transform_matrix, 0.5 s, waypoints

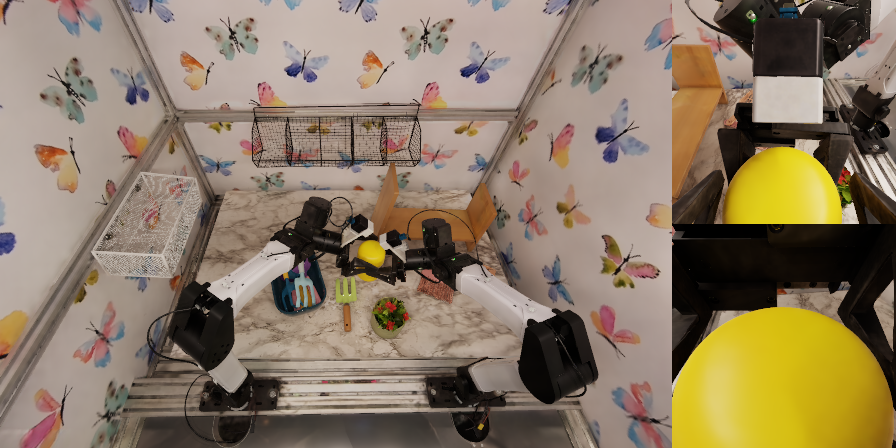R 282 -56 232, 12 95 -30, 99 -13 -1, 71. L 280 -50 280, -10 -95 -29, -100 10 2, 93. Camera -110 51 902, 62 -1 -79, -1 -100 0
right matrix: 0.049 0.991 0.124 0.282 0.294 -0.133 0.946 -0.056 0.955 -0.010 -0.298 0.232; gripper: 0.071
left matrix: -0.008 -0.995 -0.099 0.280 -0.292 0.097 -0.951 -0.050 0.956 0.021 -0.292 0.280; gripper: 0.093

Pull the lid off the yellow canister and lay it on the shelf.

right matrix: 0.051 0.991 0.124 0.283 0.295 -0.133 0.946 -0.057 0.954 -0.011 -0.299 0.232; gripper: 0.030
left matrix: -0.010 -0.996 -0.093 0.282 -0.285 0.092 -0.954 -0.050 0.958 0.017 -0.285 0.280; gripper: 0.089
